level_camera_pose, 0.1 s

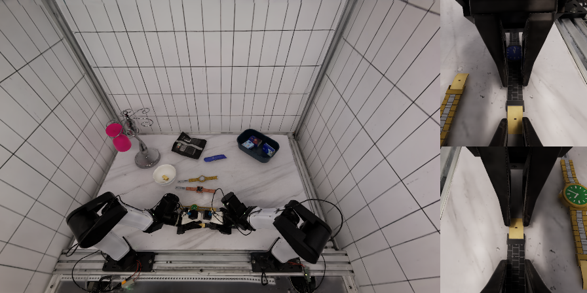R -44 878 286, -71 70 1, 2 1 100, 18. L -107 879 289, 85 53 -3, -4 1 -100, 16. Camera 891, -1 75 66, 100 1 0
R489719322429570501502501600018 L473720322585553497496501400016

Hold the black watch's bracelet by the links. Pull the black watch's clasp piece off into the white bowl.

R489720321429571500502501600000 L471719322584554497496500400000
